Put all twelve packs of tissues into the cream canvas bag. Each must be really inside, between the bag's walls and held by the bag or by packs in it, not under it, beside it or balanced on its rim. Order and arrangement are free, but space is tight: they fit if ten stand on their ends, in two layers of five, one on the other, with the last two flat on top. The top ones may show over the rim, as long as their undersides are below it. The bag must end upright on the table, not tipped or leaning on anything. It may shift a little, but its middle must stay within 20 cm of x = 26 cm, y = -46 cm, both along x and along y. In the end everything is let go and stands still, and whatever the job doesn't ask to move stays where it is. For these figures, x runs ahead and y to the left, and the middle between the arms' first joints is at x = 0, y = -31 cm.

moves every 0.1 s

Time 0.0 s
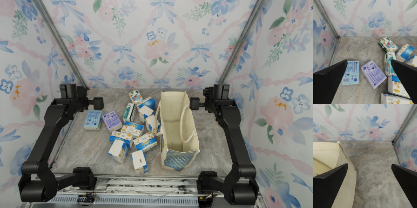C551 R566640371499562578600501500086 L413643373502562578600499498087

L501501500
L503505500498499497500
L505510499496498493500
L509514499494496490500
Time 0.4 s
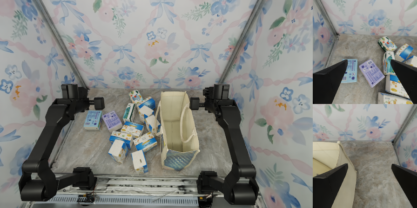C551 R566640371499562578600501500086 L414646373503565576600494501086

L511519498491495488500
L513523497489493485500
L514525495488491484500
L517527493486490483500
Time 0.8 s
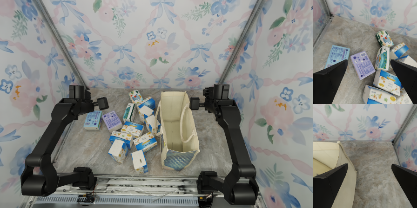C551 R566640371499563578600501500086 L418654372508573568597478512086

L518530491484489482500
L519531489483487481500
L519532487481485482500
L519531485480483483500
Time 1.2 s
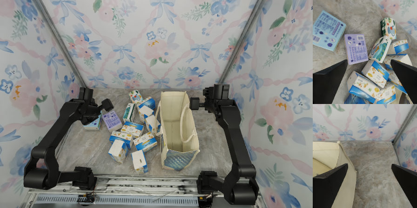C551 R566640371499563578600501500086 L425666367516584552585462537086

L519530483479482484500
L518528482479481486500
L517527481478481488500
L516525480479481489500
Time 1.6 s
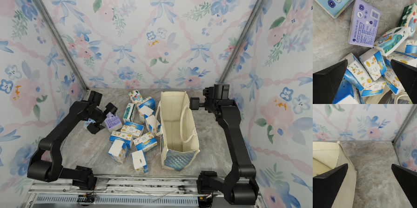C551 R566640371499563578600501500086 L433678358522594528560465571086

L514522479479481491500
L513520479480481493500
L512518481481482495500
L510516481483483497500
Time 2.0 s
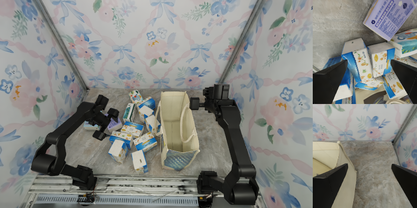C551 R566640371499563578600501500086 L438686350524597508537483591086

L509513483485485498500
L507510486487487499500
L505508488489490499500
L504506491492493500500
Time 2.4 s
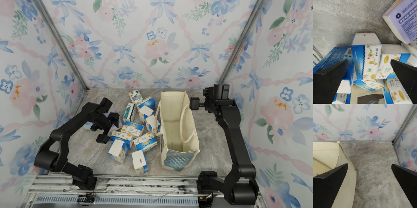C551 R566640371499563578600501500086 L440690345525597496520499598086

L503503495495496500500
L501501498
hold
hold
